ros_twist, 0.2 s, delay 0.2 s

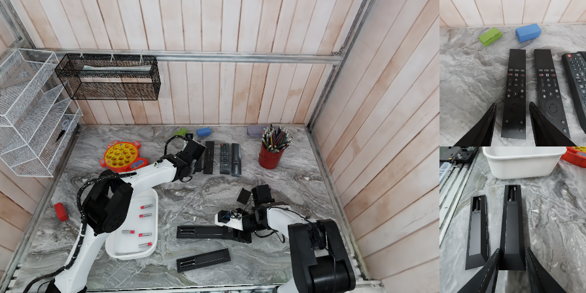R 229 -132 46, -1 77 -64, 100 3 1, 40. L 527 10 46, 71 1 -70, 1 -100 0, 53. Camera -86 -97 879, 64 -1 -77, 2 -100 3

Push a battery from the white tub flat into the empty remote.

right_twist: {linear: {x: 0.026, y: 0.057, z: -0.007}, angular: {x: -0.06, y: 0.06, z: -0.65}}
right_gripper: {position: 0.028}
left_twist: {linear: {x: -0.062, y: 0.022, z: 0.029}, angular: {x: 0.14, y: 0.14, z: -0.14}}
left_gripper: {position: 0.054}
